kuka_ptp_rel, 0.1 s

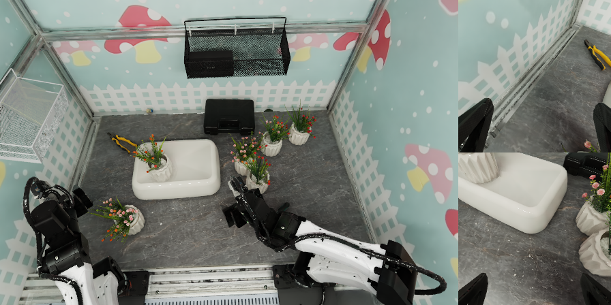R joints 56 56 33 -16 20 16, 215 -86 155, 68 42 -60, 52 -86 -1, 91. L joints 28 25 31 -26 -4 -1, 211 436 232, 77 52 -37, 56 -83 0, 91. Camera -133 -45 957, 56 -3 -83, -4 -100 1

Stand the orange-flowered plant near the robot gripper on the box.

R: PTP_REL {A1 -3.24, A2 -2.01, A3 -0.36, A4 -1.30, A5 -1.55, A6 -1.27}
R: GRIP(91.8)
L: GRIP(91.6)
